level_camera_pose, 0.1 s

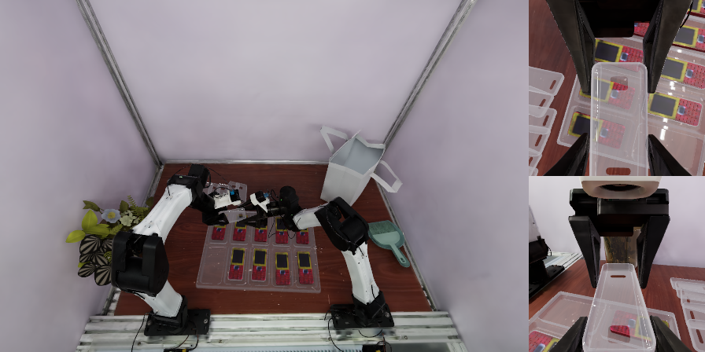R -63 752 447, -98 1 -22, -22 2 98, 54. L -124 739 434, 51 85 10, 21 -1 -98, 52. Camera 903, 2 76 65, 100 -3 0
R484688362402501478478502598054 L469685358551585510521499402052

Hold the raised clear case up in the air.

R484688362402501478478502598013 L469685358551585510521499402053
